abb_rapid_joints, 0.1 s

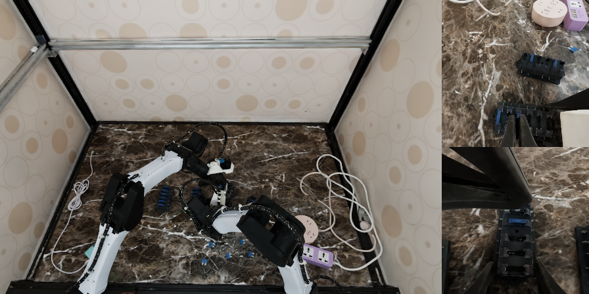R joints 51 114 58 -10 47 57, 340 -82 24, 73 -25 -64, -30 -95 4, 47. L joints -32 142 118 -45 47 60, 395 -92 82, -18 -76 -63, -98 22 1, 4. Camera -100 -74 929, 62 -1 -79, -2 -100 -1
T_ROB_R: MoveAbsJ [51.1,114.2,57.6,-10.3,46.7,56.8], vmax, fine, tool0;
T_ROB_R: g_MoveTo 46.6;
T_ROB_L: MoveAbsJ [-32.4,141.5,118.0,-44.6,47.1,60.1], vmax, fine, tool0;
T_ROB_L: g_MoveTo 4.0;

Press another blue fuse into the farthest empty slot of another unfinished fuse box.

T_ROB_R: MoveAbsJ [53.2,111.2,54.9,-9.7,46.7,56.4], vmax, fine, tool0;
T_ROB_R: g_MoveTo 40.2;
T_ROB_L: MoveAbsJ [-32.4,141.8,117.3,-44.7,47.5,60.6], vmax, fine, tool0;
T_ROB_L: g_MoveTo 0.0;
